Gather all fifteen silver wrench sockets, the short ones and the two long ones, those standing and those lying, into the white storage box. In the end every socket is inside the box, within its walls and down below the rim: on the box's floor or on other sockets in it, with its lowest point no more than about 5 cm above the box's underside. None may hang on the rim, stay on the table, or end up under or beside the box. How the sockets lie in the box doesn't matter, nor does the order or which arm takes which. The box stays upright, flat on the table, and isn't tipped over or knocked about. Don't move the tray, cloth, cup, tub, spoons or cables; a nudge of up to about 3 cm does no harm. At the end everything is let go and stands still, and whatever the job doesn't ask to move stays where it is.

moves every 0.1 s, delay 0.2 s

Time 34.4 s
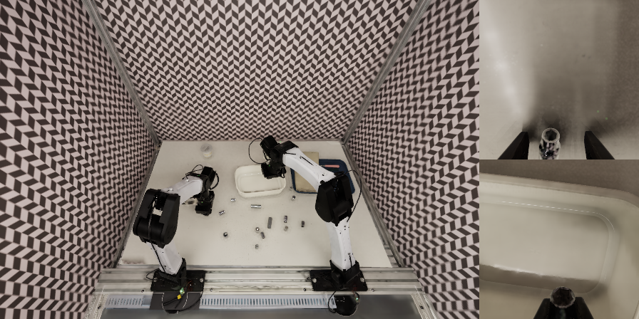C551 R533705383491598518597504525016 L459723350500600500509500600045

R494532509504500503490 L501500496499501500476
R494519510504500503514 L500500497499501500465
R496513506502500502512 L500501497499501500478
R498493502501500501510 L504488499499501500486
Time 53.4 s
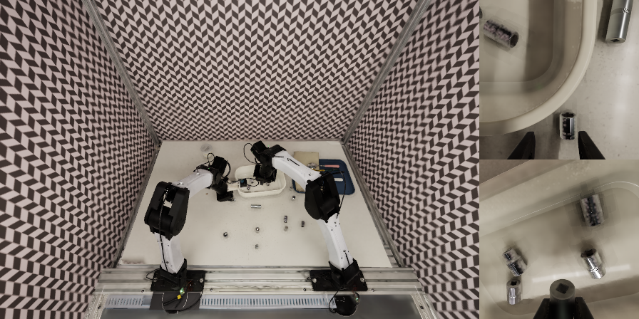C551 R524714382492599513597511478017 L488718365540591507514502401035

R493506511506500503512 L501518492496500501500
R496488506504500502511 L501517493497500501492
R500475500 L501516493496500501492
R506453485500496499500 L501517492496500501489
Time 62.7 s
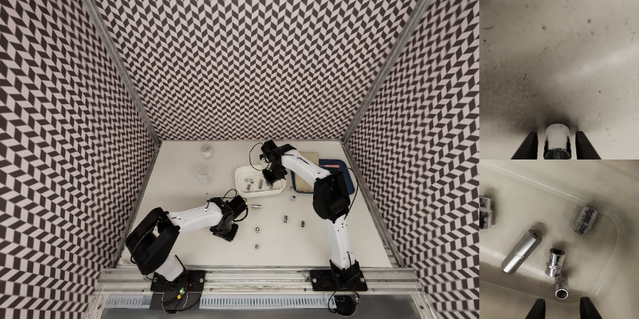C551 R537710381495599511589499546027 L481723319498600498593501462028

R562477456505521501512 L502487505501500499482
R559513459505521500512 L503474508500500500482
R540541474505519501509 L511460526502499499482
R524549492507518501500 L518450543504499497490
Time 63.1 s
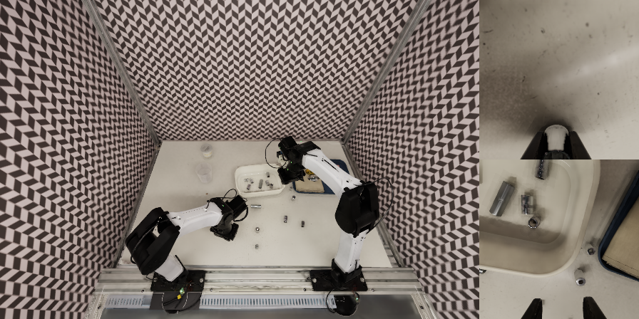C551 R553696369496599513595500532035 L481722320499600498593501462019

R508536509511514502500 L521455556505499497490
R503522514512512502500 L519466559505500498490
R501506516512508502500 L518476559505500498490
R501499513509506501500 L519479561506500497490
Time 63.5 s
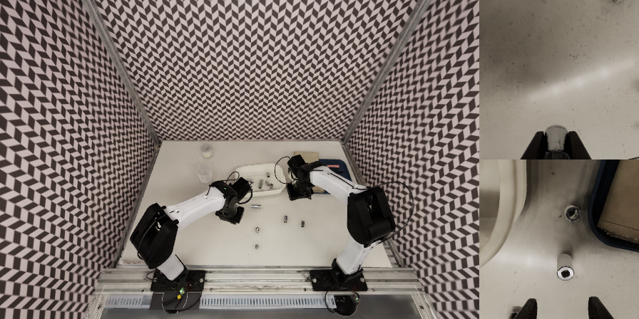C551 R561713360498599510598500517040 L489708335505600505594497465019

R502496509507504500500 L522481565507500496490
R503496505505503499500 L524482569508500496490
R504496503504503499500 L525485570508500495490
R504496502503503499500 L525487569508500495490
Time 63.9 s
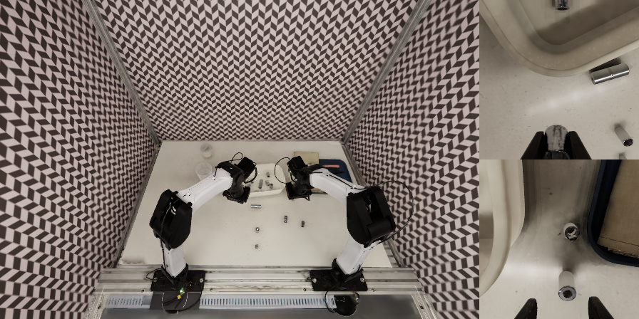C551 R560714363497599516599501513040 L497702355508599511594496467019

R504496501503502499500 L521489562507500496490
R503496500 L519491555506500496490
R502496501 L513494540505501497490
R501497501 L508496528503501498490
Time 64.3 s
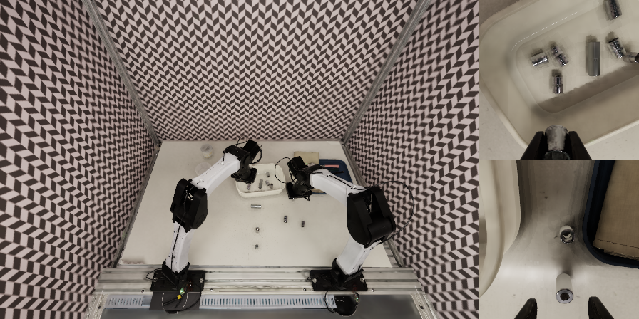C551 R561714364498598518599500512040 L505699378513597521595494469019

L503497514
L501497508
L499497504
L499498504
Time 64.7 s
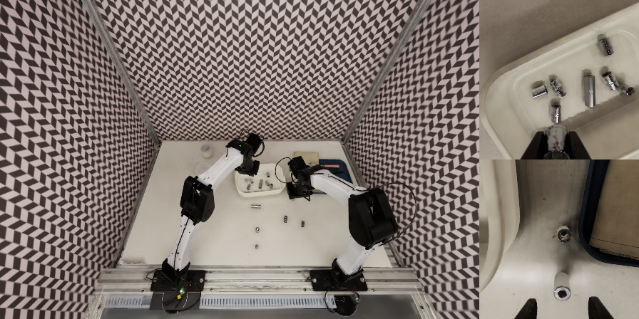C551 R561714364498598520599499511040 L508699386515596524595493469019

L500497505
L500497505
L500497505
L500499503
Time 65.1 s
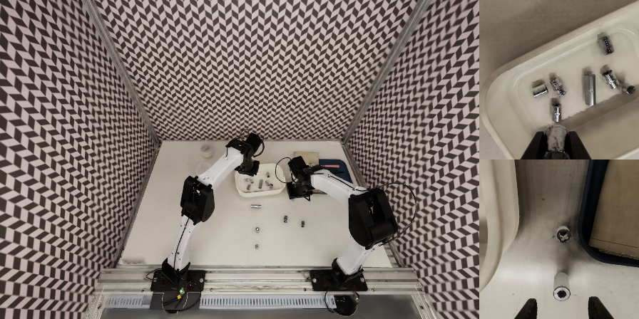C551 R562714364498598520599499511040 L508699386515596523595493468019

hold
hold
hold
hold
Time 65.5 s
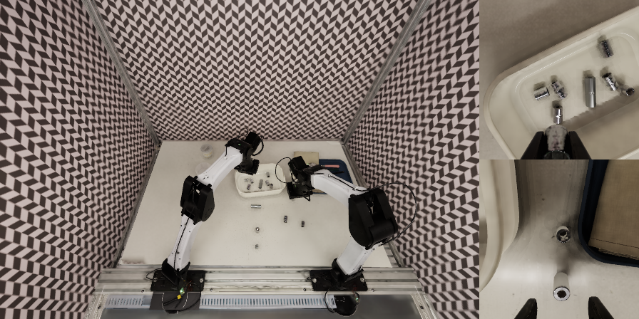C551 R562714364498598520599499511040 L508698387516596524594493468019

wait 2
R498511504501500501500 L501512500499500501490
R497521507502500501500 L501525501498500502490
R498527503501500501500 L501541500497500503490
R500530497497500500500 L500554499495500504490
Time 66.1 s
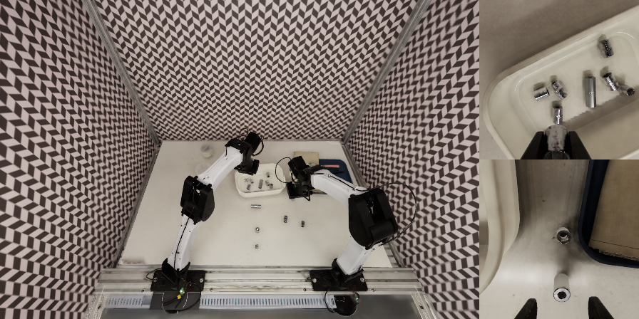C551 R561714364498598521599500511040 L508699387516596524594493468019

R500524496496500499500 L499550498496500503490
R500518498497500499500 L500538501497500502490
R499513499498500500489 L501520501500500501514
R500512498498500500489 L502509503501500500514
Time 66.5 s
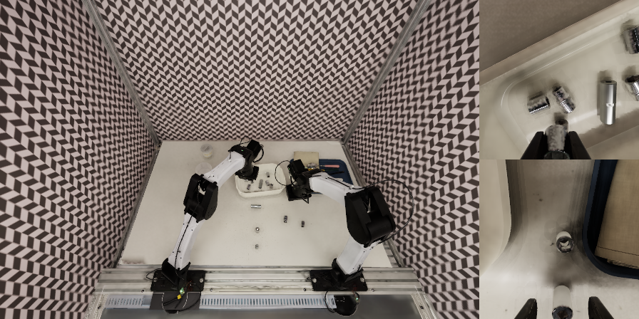C551 R562719364498598521599500511040 L508713386512598518595494468019

R500512497497500499485 L501490498501500500512
R500512496497500499491 L499477493
R500511496497500499473 L500460475499500501500
R500507497498500500478 L501445459498500502500
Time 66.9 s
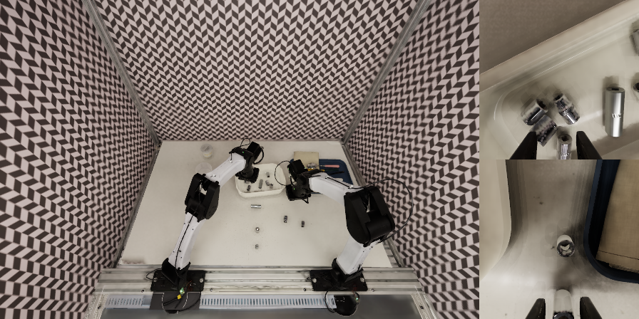C551 R561720365498598521599500511024 L508715387512598518595494468032

R499491499499500500484 L502444437497500503500
R499478499499500500484 L504447423497500503500
R495456503498499500484 L501463414495499504500
R490434509499498501490 L498479415494498506500
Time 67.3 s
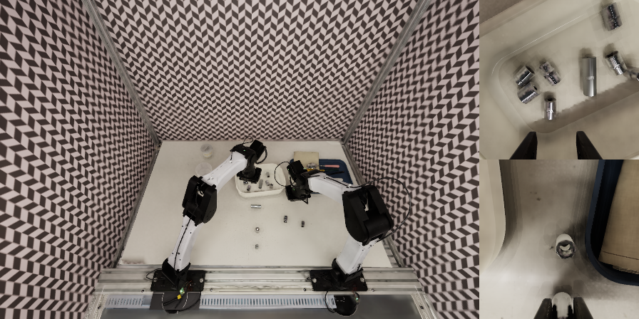C551 R562721364499598520599499511016 L511704376512598515594494466032

R480426519499497502490 L495493418494497507500
R474430519496496502490 L495499420495497507500
R464455522492495500490 L495503421496496506505
R456480522488494499490 L497505423497496504505
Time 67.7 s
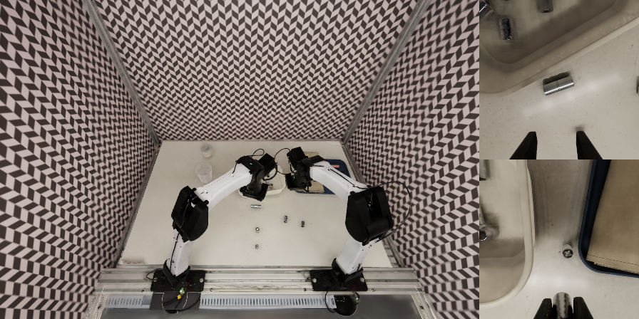C551 R558702372497597523599500511016 L514698349508599508593495463032

R458501519487495499490 L497512427498495504505
R463509516489496500490 L498519430498495503500
R474507507491498500490 L499526443499495503500
R481502503494498500490 L498530454499495502500
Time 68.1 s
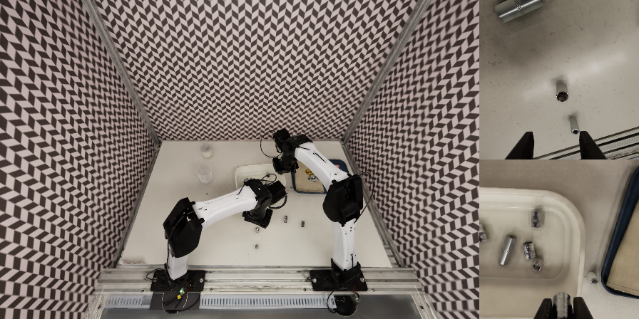C551 R544696386496598518599501517016 L515703323502600501592499461037

R488496497496499500490 L499525474500494500500
R493494493497499501490 L498521487500494499500
R496493492 L499511495500495498500
R495494493 L497506497500497499500
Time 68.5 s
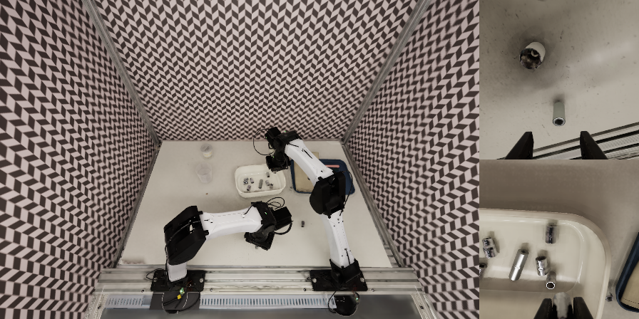C551 R539699390496599514598502518016 L515713309498600499592501461038

R495493495 L495503496
R495493495 L493502496
R495493497 L491502496500498503500
R496495497 L491502495500498503500
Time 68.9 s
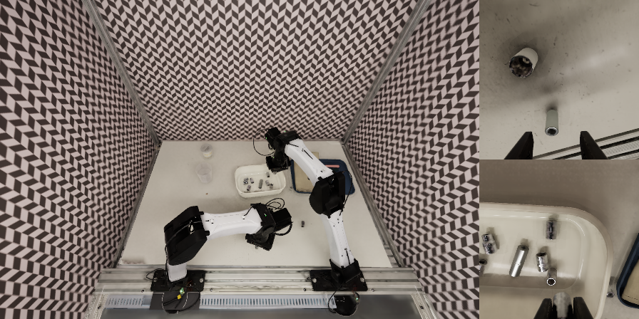C551 R539699389496599512598502518016 L517714310501600500593499463038

R498496499 L492501496
R500498500 L494500496
R500498501 L496498498
R500498501 L498497499
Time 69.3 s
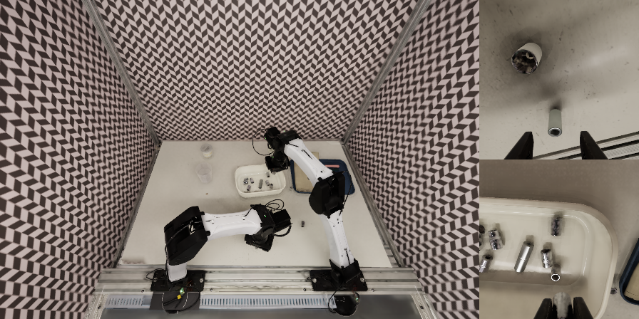C551 R538698388495599511598503518016 L515715309499600499594500465038

L498496500
L499497500
L500497500
hold
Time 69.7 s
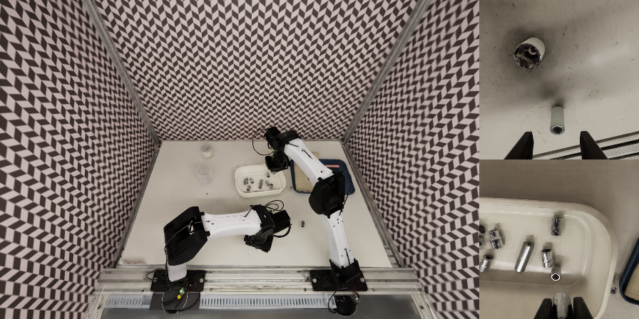C551 R538698388495599511598503518016 L514715308499600499594501465038

hold
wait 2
R500512500 L504511502501500498500
R500525499 L508521502501500497500
R500540499 L504525501501500498500
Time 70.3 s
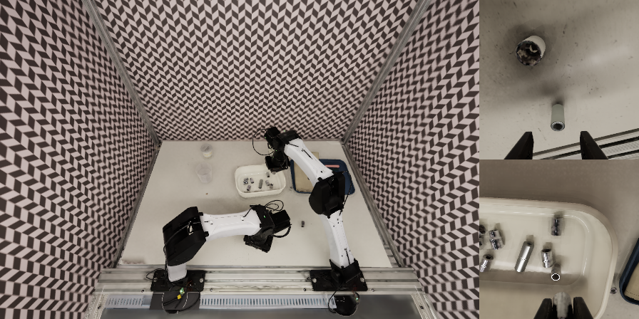C551 R538698388495599511598503518016 L514715308499600499594501465038

R498542502 L502525500500500500500
R496530508506500502490 L502519501
R494519511507499503490 L503515501
R494505511508499503514 L503512501500500501489
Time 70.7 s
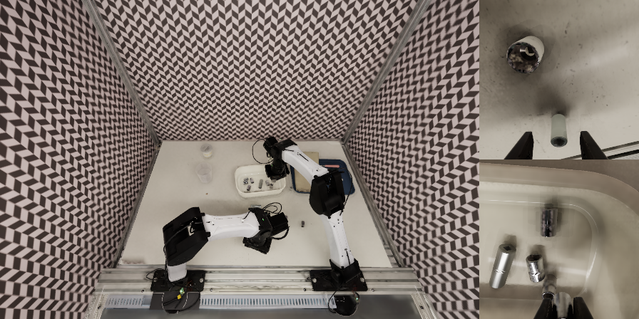C551 R540713384498600505598501518016 L514719308500600499594499465038

R495499508506499502513 L501512501499500502489
R497487504504500501511 L500512500499500502485
R498476503503499501500 L500512500499500502491
R502460501503492502500 L500510500500500501477
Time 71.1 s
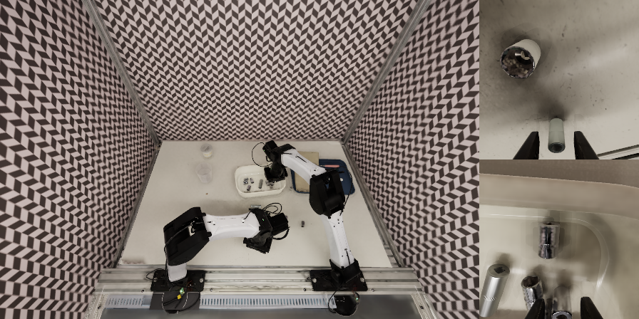C551 R539718386496600508598502518027 L514720308501600499594499465026

R506448499503484502500 L500506500500500501481
R516445492502471503500 L500489506500500500488
R523446488501461504500 L500474511500500500488
R537460484501455505500 L500459532501497499488
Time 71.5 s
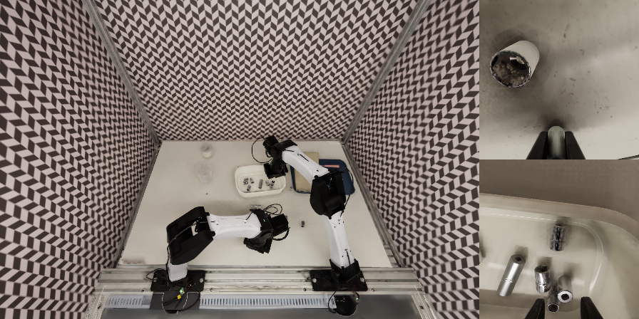C551 R538709388493599511596503526028 L514722308500600499594500465013

R544473481502451505500 L500447553502494498490
R544495478503448506506 L496449570504489497490
R540511477504446506506 L491459575504486498490
R531527482507446508508 L487472574504485499490
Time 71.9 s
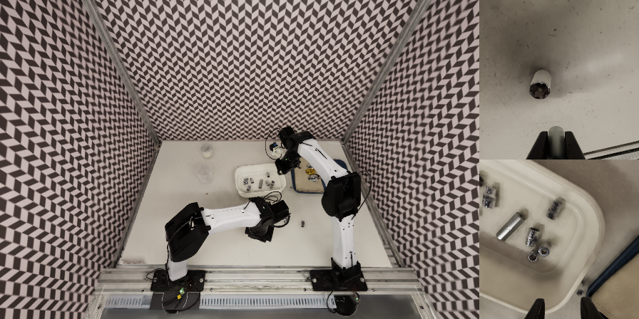C551 R549697384485599509579506560029 L517711319504600501596497471013

R523534489510446510505 L488479575504485498490
R513534496512450511500 L491481577504484497490
R506530501514454512500 L493481580505484495490
R500521504513464510500 L495484572505486495490
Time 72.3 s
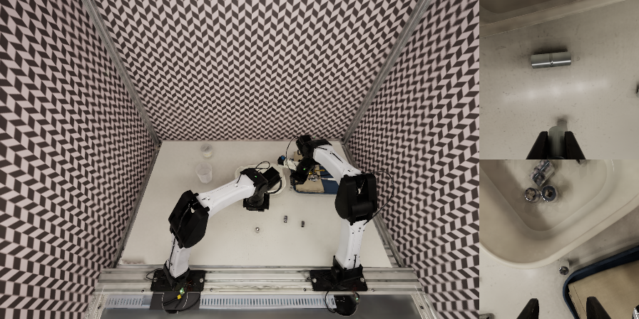C551 R562706377478597500543510590037 L515703345507599507599493490013

R497517503510472509500 L494487563503487495490
R497511502507482506500 L496490544502491496490
R498509499503489505500 L497492531501493497490
R499508497500494503500 L498494514499496498490
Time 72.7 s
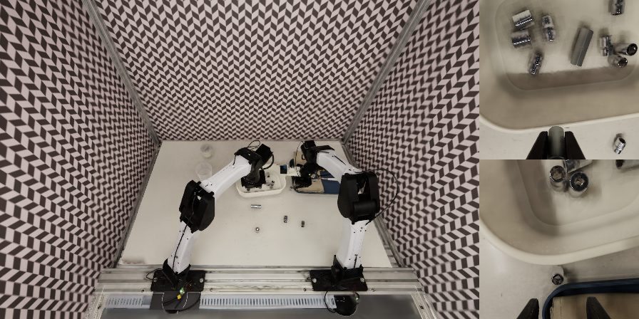C551 R563712378470595502510501599037 L513700370511598514599488506013

R500507496499496503500 L499493506499498498490
R501507496498498503500 L500494501
R501507495498499503500 L500493500
R501507495497499502500 L501493501
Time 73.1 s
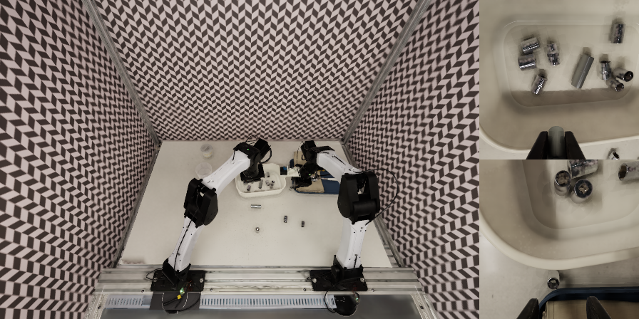C551 R563712379469595503504498600037 L512700375510598515599488511012

R500505496 L501493501
R499504498 L501493502
R500503498 L500495502
R500502499 L499497501
